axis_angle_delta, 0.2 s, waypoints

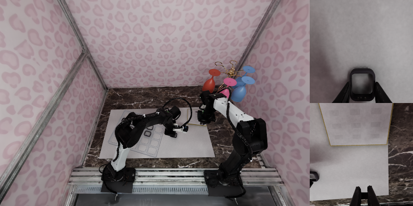R 307 -224 109, -3 5 -100, -14 -99 -4, 12. L 263 -37 26, -10 -30 -95, -98 19 4, 37. Camera -117 36 887, 60 6 -79, 4 -100 -5

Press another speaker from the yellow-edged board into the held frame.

right position: 0.0 0.3 1.1; rotation: 0.97 -0.11 0.21 2.0; gripper: 0.0
left position: 0.4 -0.6 -0.1; rotation: -0.56 -0.78 0.28 1.7; gripper: 3.3
